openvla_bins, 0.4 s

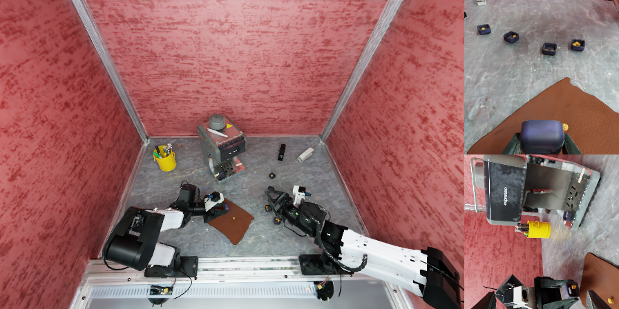R 151 169 745, -63 -43 64, 28 65 71, 65. L -38 240 833, 89 11 45, 22 75 -63, 30. Camera 870, 1 -64 -77

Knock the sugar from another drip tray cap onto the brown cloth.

128 128 127 128 128 128 177 117 141 135 113 65 180 51
